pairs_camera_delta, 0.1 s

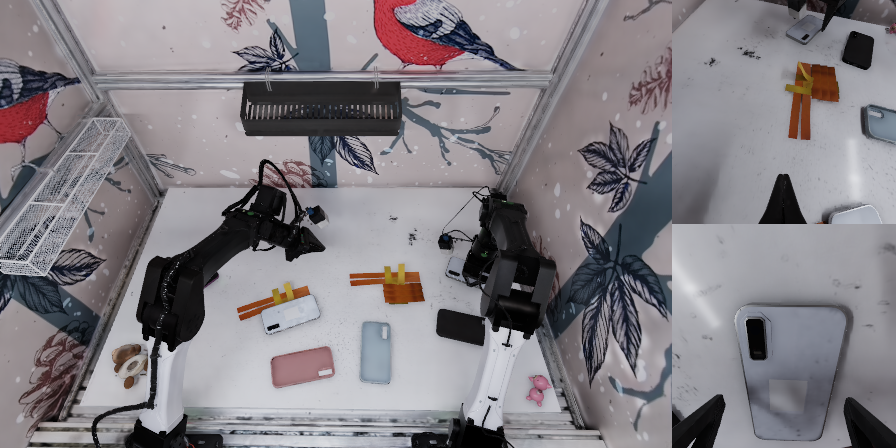R 382 128 1015, 2 63 78, 44 -70 56, 92. L -42 63 961, 81 31 50, 16 71 -69, 0. Camera 912, -1 -62 -78

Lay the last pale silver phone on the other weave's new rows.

R: position x=-2 y=-1 z=+8 rotation rx=+1.2 ry=+0.0 rz=-0.7 grip=+1
